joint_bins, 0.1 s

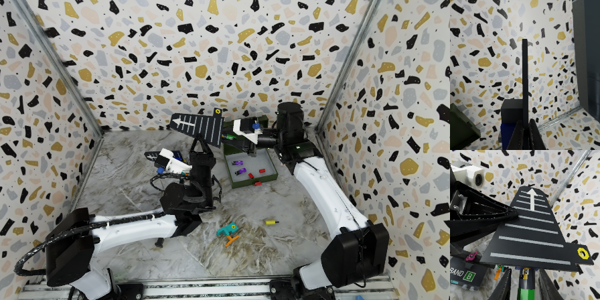R joints 14 85 80 -12 -63 -42, 342 -71 395, 23 96 -13, 88 -15 46, 30. L joints -63 97 64 71 -60 -41, 316 7 414, 95 6 31, -28 -27 92, 5. Camera -119 -55 884, 64 -2 -77, -3 -100 0

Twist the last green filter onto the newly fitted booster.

128 128 128 128 127 128 82 128 127 128 126 128 127 0
